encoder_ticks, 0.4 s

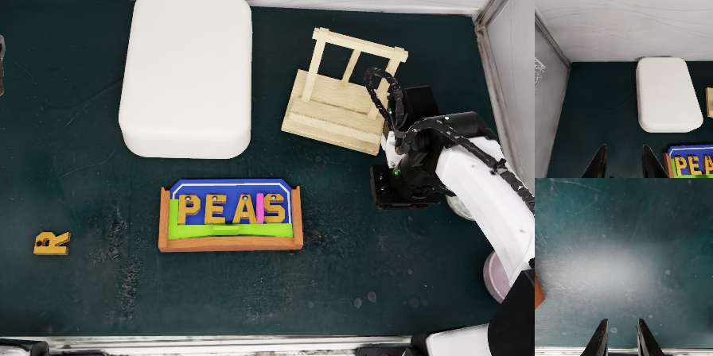R joints 9 90 66 -66 0 8, 264 -263 106, 0 0 -100, 1 -100 0, 26. L joints -5 79 108 -68 -3 -2, 345 284 405, 77 -1 -63, -3 -100 -1, 32. Camera -5 5 860, 38 -7 -92, -3 -100 7
2151,3068,2793,1297,2044,2141,26,1990,2951,3272,1277,2016,2031,32

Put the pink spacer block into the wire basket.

2151,3068,2793,1297,2044,2141,26,1817,2923,3176,1335,1861,1883,32
